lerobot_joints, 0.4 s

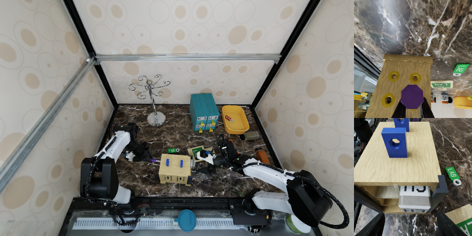R joints 33 71 29 -3 -45 -34, 182 -47 116, 4 86 -50, 100 -6 -3, 66. L joints -2 85 58 -72 31 -87, 209 214 120, -12 -51 -85, 99 -8 -10, 17. Camera -137 68 883, 65 0 -76, 0 -100 1
{"right_j1.pos": 32.8, "right_j2.pos": 71.0, "right_j3.pos": 28.7, "right_j4.pos": -2.8, "right_j5.pos": -44.5, "right_j6.pos": -33.7, "right_grip.pos": 71, "left_j1.pos": -2.2, "left_j2.pos": 84.6, "left_j3.pos": 58.3, "left_j4.pos": -71.5, "left_j5.pos": 30.5, "left_j6.pos": -86.5, "left_grip.pos": 19}

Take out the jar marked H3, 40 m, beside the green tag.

{"right_j1.pos": 35.2, "right_j2.pos": 74.5, "right_j3.pos": 28.0, "right_j4.pos": 3.5, "right_j5.pos": -41.1, "right_j6.pos": -30.5, "right_grip.pos": 71, "left_j1.pos": -2.2, "left_j2.pos": 84.7, "left_j3.pos": 58.3, "left_j4.pos": -71.5, "left_j5.pos": 30.5, "left_j6.pos": -86.5, "left_grip.pos": 0}
